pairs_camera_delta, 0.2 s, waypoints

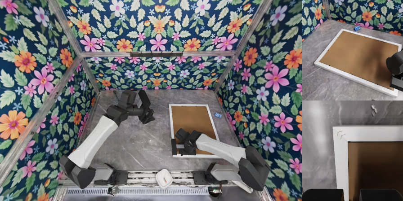R 267 349 820, 0 63 78, 3 -78 63, 0. L 0 86 712, 82 6 57, 36 71 -60, 58. Camera 903, -1 -63 -78

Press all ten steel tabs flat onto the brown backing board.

R: position x=+2 y=+7 z=-1 rotation rx=-2.5 ry=+0.5 rz=-0.3 | L: position x=+0 y=+0 z=+0 rotation rx=-0.1 ry=-0.1 rz=+0.0
